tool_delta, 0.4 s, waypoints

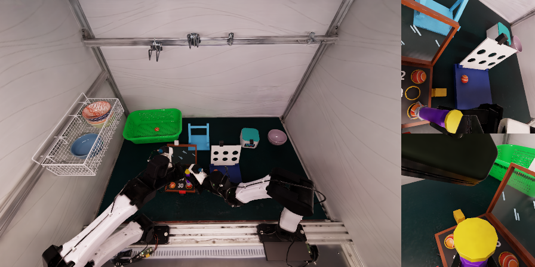R -62 737 354, -84 26 48, 50 0 87, 20. L -79 649 356, 52 55 65, 77 -64 -8, 0. Camera 874, -1 76 65, 100 1 0

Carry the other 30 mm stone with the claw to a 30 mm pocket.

R500500500500500500480 L493492504503500498500
